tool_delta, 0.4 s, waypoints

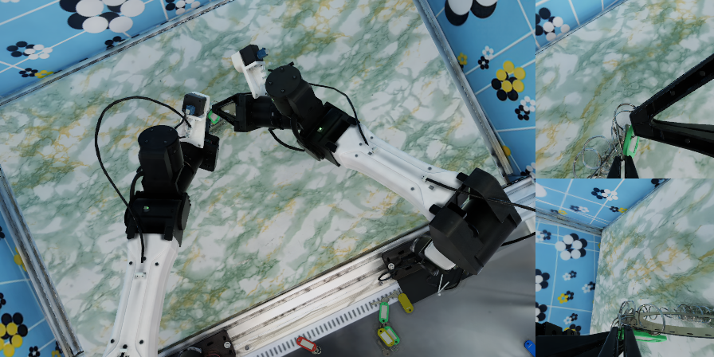R -96 653 166, -91 40 15, 42 85 31, 3. L -125 668 138, 23 66 72, 95 1 -31, 2. Camera 815, 0 100 4, 100 0 0

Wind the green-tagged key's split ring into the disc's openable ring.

R503502509500485529497 L497493502517529501498
